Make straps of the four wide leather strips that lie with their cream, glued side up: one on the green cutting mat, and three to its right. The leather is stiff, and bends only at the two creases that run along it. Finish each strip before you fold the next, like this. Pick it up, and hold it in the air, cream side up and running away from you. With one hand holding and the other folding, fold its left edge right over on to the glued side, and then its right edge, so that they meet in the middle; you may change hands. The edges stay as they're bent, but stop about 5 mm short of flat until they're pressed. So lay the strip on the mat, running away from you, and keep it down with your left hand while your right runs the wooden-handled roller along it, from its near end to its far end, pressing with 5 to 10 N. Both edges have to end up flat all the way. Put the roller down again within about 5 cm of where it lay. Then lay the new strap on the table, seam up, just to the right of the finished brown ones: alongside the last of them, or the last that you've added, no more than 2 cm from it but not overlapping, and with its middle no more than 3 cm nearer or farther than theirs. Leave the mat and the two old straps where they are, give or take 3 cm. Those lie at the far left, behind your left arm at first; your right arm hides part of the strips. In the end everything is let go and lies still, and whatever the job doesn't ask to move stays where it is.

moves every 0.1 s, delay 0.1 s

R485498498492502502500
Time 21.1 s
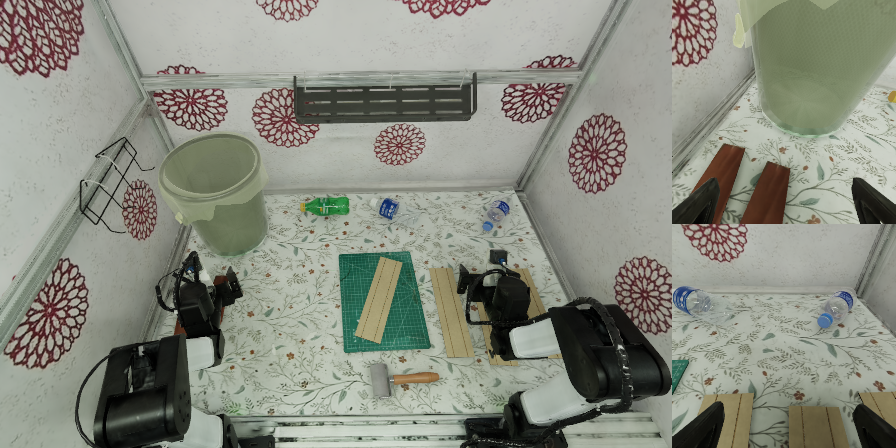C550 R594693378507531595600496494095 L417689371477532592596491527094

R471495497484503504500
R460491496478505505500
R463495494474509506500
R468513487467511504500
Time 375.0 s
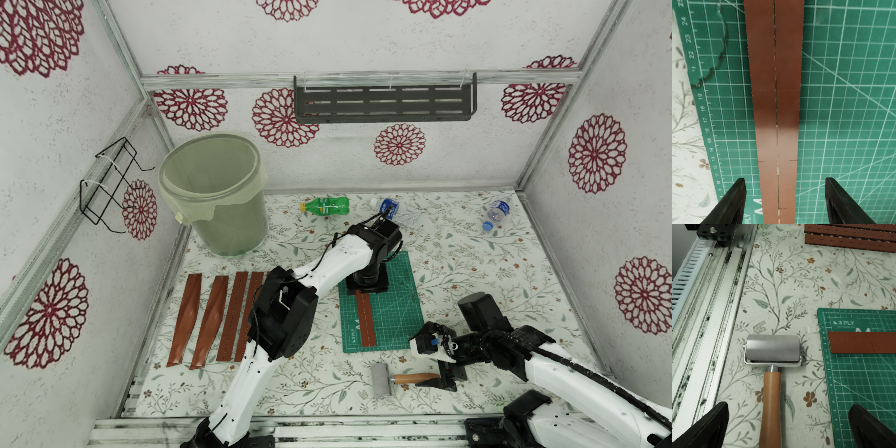C550 R541695316423564501495493600088 L517707367504600508600496507056

R511490486494496500500 L495520496493500502500
R509491487494497500500 L494520496493500503500
R507491490495497501500 L495521497494500503500
R504494490496497501500 L495522497494499503500
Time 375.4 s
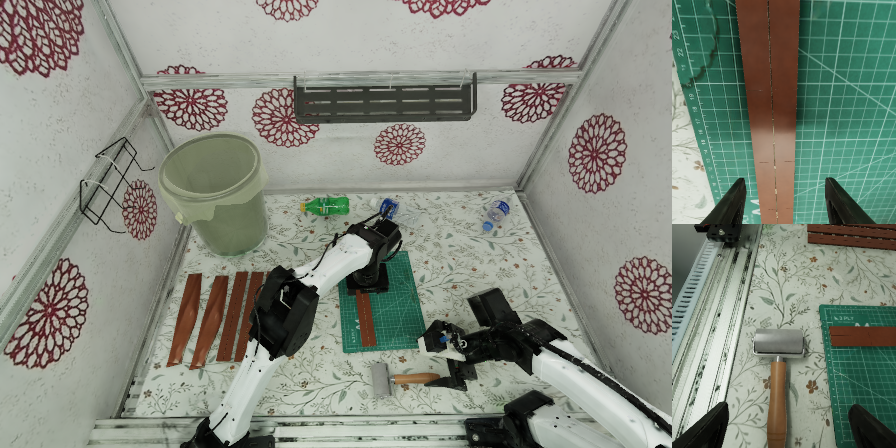C550 R545691315424565499494496600088 L518708367505600506600495507056

R502496491496498501500 L495523497495499503500
R500498492496498501500 L495523498495499503500
R499497493497499502500 L495523498496499503500
R499497494497499502500 L495523498496499502500
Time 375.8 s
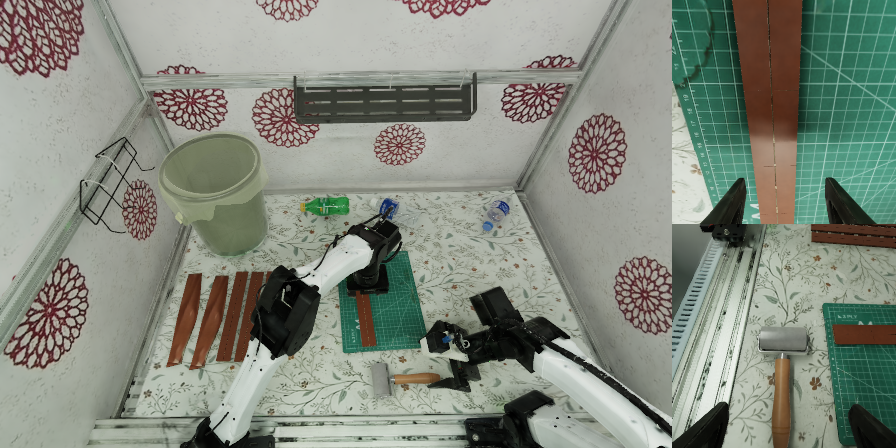C550 R546691314425566497493497600088 L518710366504600505600496507056

R499497494497499502500 L495521498496499502500
R499498495497499501500 L494520497496499503500
R499498497 L494519497496499503500
R500499499 L493519497495499503500
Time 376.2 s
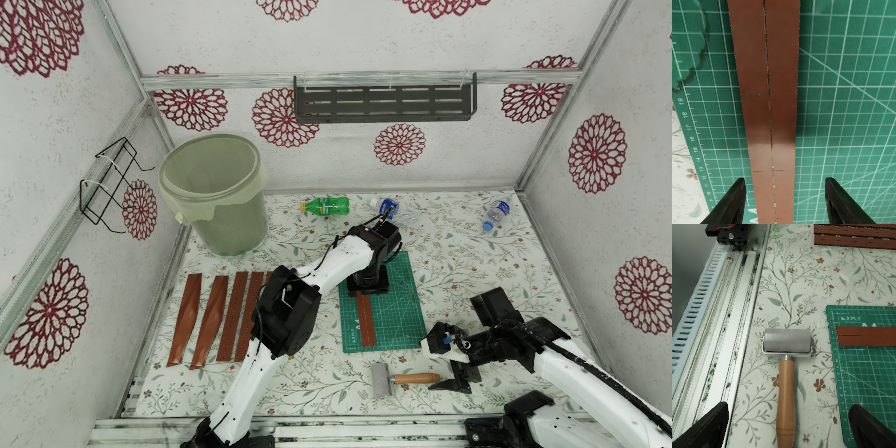C550 R546690313424565496493498600088 L518710367505600505600495507056

R500500500 L493519497495499503500
L494518497496499503500
L496511497497500502500
L498504497
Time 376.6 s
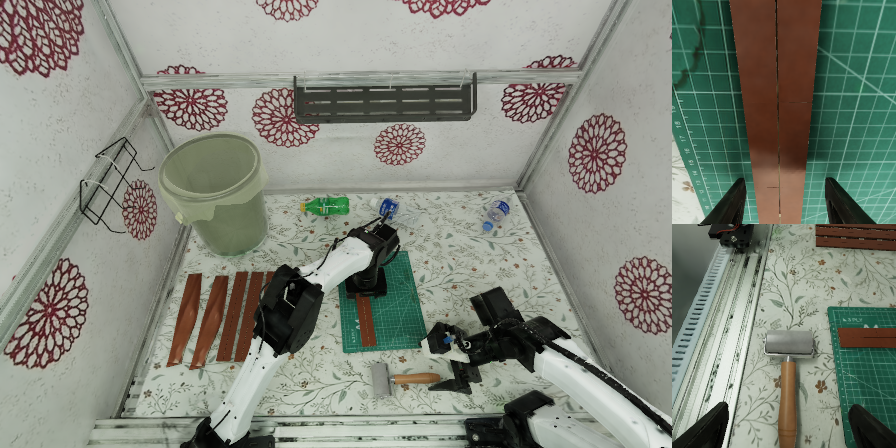C550 R545690313424565495492499600088 L517715366502600502600497508056

hold
hold
hold
hold
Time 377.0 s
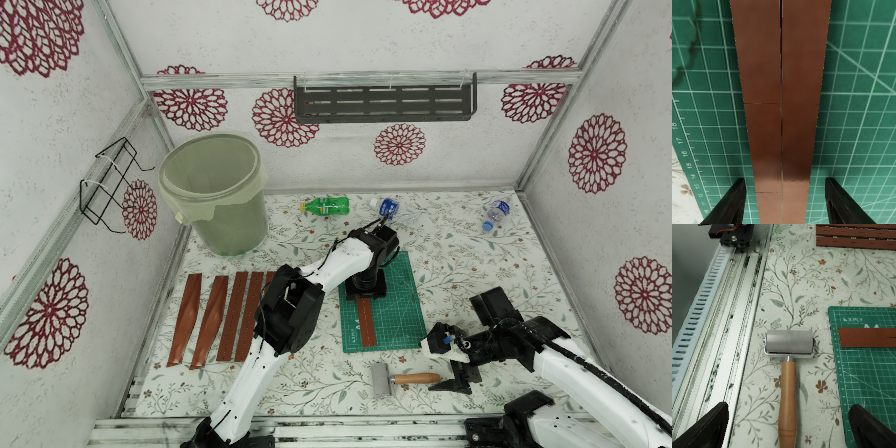C550 R545690313424565494492499600088 L516715366502600501600498507056

hold
L500499500500500500473
L500498500500500500473
L500498500500500500486
L500498500500500500495
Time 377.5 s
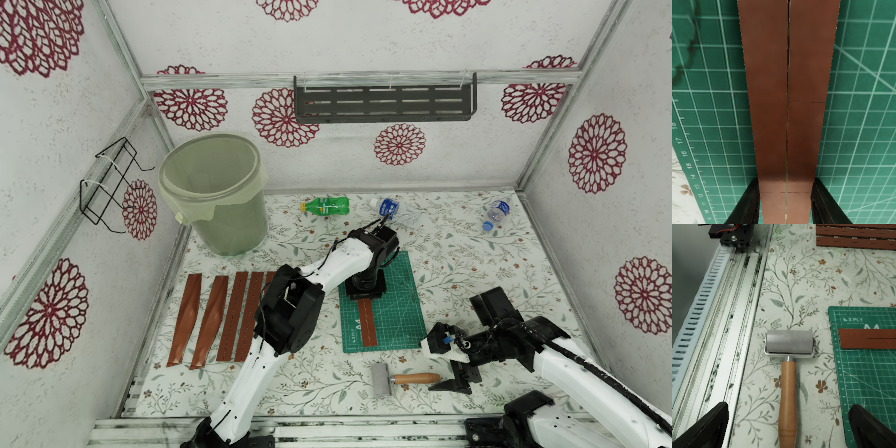C550 R545690313424565494492499600088 L516716366502600501600498507035

L501498500500500500495
L501498500500500500495
L501498500500500500505
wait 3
L501489501
